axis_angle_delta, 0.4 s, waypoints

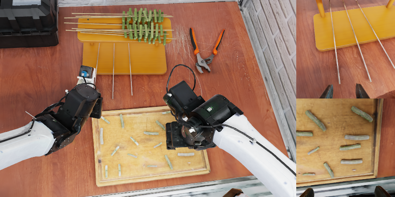R 195 -196 132, 8 -5 -100, 2 -100 5, 73. L 363 68 85, 77 -20 -60, -22 -97 4, 28. Camera -4 -5 872, 40 -11 -91, -5 -99 10

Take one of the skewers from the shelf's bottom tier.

right position: 2.1 -1.7 -6.7; rotation: 0.27 0.56 0.78 9.0; gripper: 6.4
left position: 1.6 0.2 -4.2; rotation: 0.35 0.65 0.68 12.3; gripper: 2.8
